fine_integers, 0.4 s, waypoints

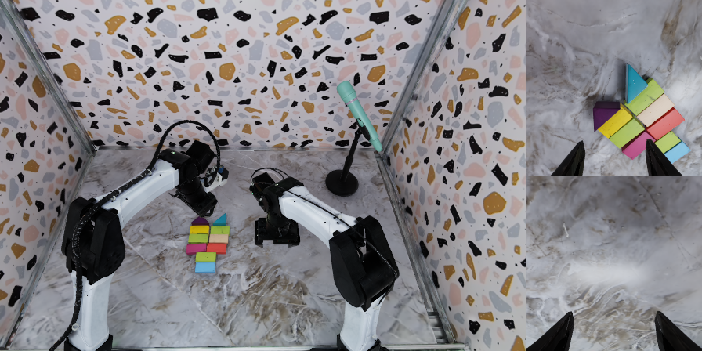R 290 -127 91, 0 0 -100, 0 -100 0, 74. L 400 88 111, 15 -13 -98, -69 -73 -1, 53. Camera -129 -63 897, 64 -3 -77, -2 -100 3
28982,-12668,9065,-31415,59,-10,7400,39986,8818,11109,28501,-11329,2939,5297

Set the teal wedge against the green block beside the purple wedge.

28987,-12663,9091,-31404,58,-38,7464,38362,14813,10263,28264,-11743,2521,7015
